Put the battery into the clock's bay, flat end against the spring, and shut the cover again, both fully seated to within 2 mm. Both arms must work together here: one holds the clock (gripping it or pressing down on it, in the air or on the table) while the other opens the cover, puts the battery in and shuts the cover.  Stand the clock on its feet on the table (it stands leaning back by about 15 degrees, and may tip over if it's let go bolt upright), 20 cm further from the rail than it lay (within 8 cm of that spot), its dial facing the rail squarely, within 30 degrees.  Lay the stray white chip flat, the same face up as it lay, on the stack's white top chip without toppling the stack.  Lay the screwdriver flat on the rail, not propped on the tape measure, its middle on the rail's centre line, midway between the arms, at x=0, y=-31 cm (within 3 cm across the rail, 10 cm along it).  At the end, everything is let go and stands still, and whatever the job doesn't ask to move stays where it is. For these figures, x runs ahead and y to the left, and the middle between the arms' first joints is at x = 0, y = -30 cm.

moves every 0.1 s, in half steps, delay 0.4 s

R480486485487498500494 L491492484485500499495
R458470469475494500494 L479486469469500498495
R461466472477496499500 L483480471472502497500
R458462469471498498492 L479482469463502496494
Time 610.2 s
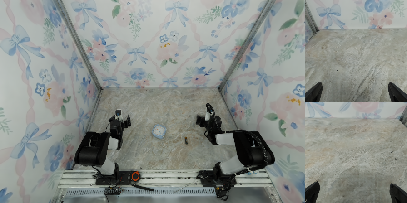C551 R596700379505543590600497496093 L444694376493527596600505506093

R461486455458500498492 L482510460449506495494
R471502454459502496500 L486518461453506496500
R466488450459500496493 L485506457453506496495
R464486443455502495493 L485506451448508497495
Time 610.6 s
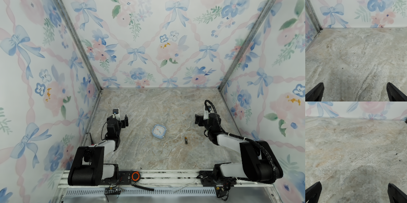C551 R590693376501547588600496501086 L441689372492533594600505506087

R472486452463502496500 L487502458456506498500
R467476448463500498493 L487490453459506496494
R469478443459502496493 L487492445453508496495
R476480452465504497500 L488490454461506497500
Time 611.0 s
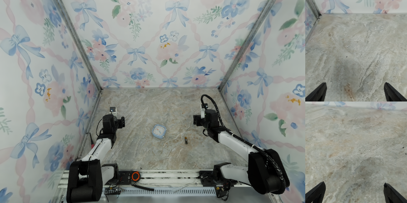C551 R583690371499562579600495505076 L438689368493553585600504506080

R466478450463502496492 L487482453461506497495
R467486442456502493492 L487490445453508495495
R475490451462502493500 L487492453460506495500
R469480447464500494493 L485488451458506494494
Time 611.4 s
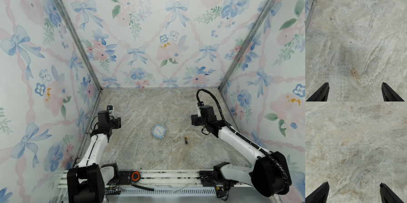C551 R575684365497573568600496509068 L434687362494569572600503505074

R468478438458500494493 L489490441453508495494
R473482449464500494500 L489488452461506495500
R469480447463500496500 L490484450461506495500
R475486443462500493500 L490488448462506493500
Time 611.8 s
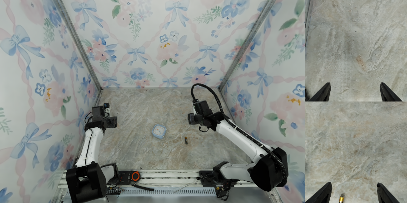C551 R568679360495583556599497513059 L430683357495581559600503504068

R472482446464500494500 L489486452462506493500
R481488457472500495500 L494488462472506495500
R489492458474502495500 L498490463474506495500
R492492461476502496500 L497490465478504497500
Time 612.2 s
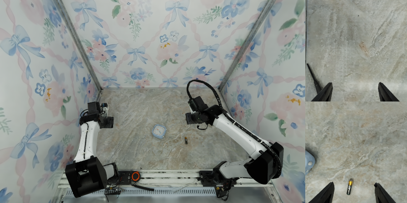C551 R562674355496590543599498515054 L427681351497590543600502503064

R488490466478500497500 L493486470480504497500
R489490471482500498500 L492486474482502498500
R491492471482500496500 L493488477484502499500
R492492474484500497500 L493490477484502499500
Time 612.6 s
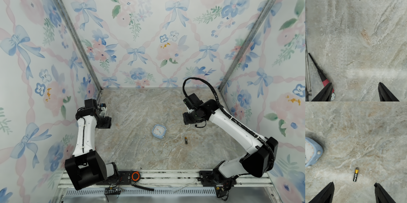C551 R557671350496595532599498517054 L425680347499595531600500501064

R491492476484500497500 L493490477485502499500
R493492478484500497500 L493488478485502499500
R495494479487502495500 L494488481487502500500
R498498482489502496500 L496490486492502499500
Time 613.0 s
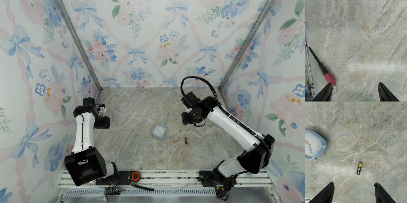C551 R554669348496596526598499518054 L424679345501597524600499501064

R501500484493502496500 L498492489494502500500
R504500489493502496500 L497492490
R503498491495502496500 L496492492
R503498492 L496492492
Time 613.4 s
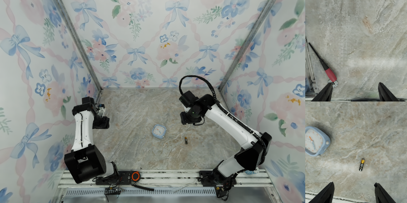C551 R553667346496598522598500518054 L423678343501598519600499500064

R503498492 L498492495
R502500494 L499496496
R501500496
hold
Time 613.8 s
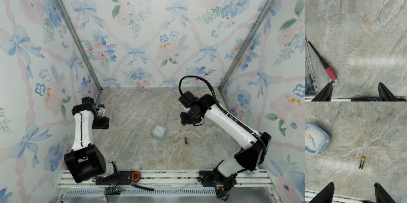C551 R553667345497598520598500518054 L423678342501598517600499500064

hold
hold
hold
L485518482497502501500
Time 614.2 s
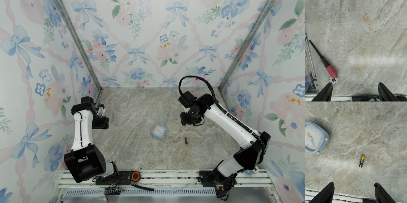C551 R553667345498598519598499517054 L423677342501599516600499499064

L471536462494506500500
L462554445491508501500
L476542458494510500500
L477536462497514503494
L471536462499516504494
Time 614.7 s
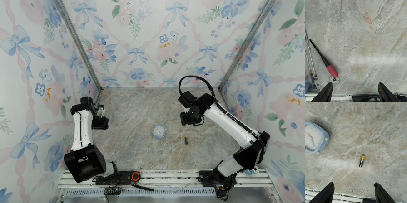C551 R553667345498598519598499517054 L422678340501599515600499500064

L463550447497516503500
L474538459497514503500
L474538464499516504500
L469540460498518506500
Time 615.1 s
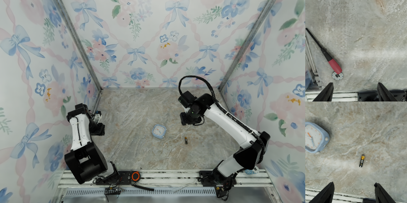C551 R553667345498598519598499517054 L416685333503600509600497498060

L466550450497516503500
L474538459497514503500
L478532471499516504500
L481530476499514504500
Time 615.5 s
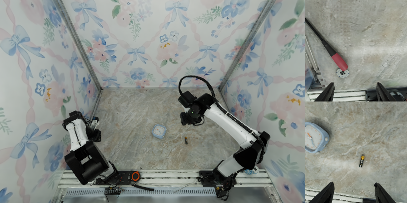C551 R553667345498598519598499517054 L411692325503600505600497493059

L484534473497512501500
L488532475496510501500
L493530478496510499500
L496526482496508499500
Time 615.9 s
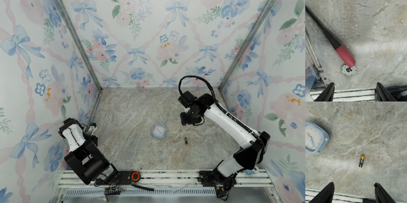C551 R553667345498598519598499517054 L405697319502600503599498489059

L497524484496506499500
L499522485496506499500
L501524484496504499500
L501524484497504497500
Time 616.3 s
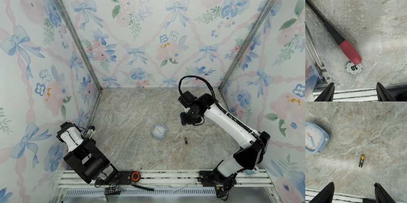C551 R553667345498598519598499517054 L402700315501600501599499486059

L505520487
L505516491
L510514495
L511512493
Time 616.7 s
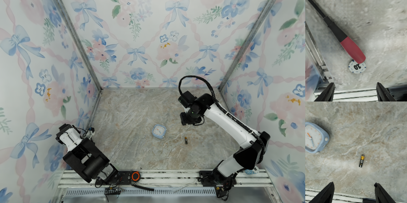C551 R553667345498598519598499517054 L401702314500600500599500484059

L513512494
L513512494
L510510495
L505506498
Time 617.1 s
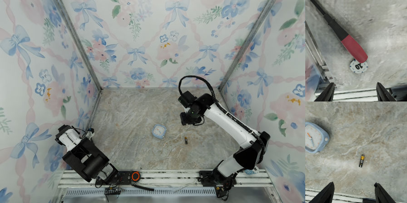C551 R553667345498598519598499517054 L400703313500600500599500483059

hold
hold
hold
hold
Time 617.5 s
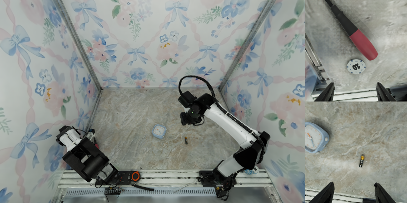C551 R553667345498598519598499517054 L401704312502600499598498483059

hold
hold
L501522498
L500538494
